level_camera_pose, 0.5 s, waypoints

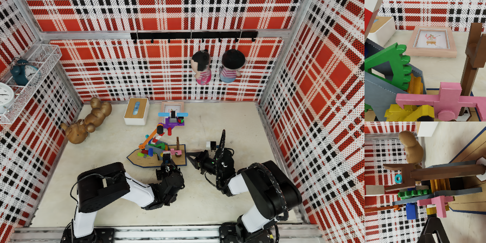R 22 757 435, -82 20 54, 17 98 -11, 0. L -67 783 432, -6 16 98, 100 -1 6, 13. Camera 879, 0 77 64, 100 1 0
R506689359418520554517598489000 L483696358494516598600499506013

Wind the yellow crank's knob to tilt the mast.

L486699358495517598600500505011
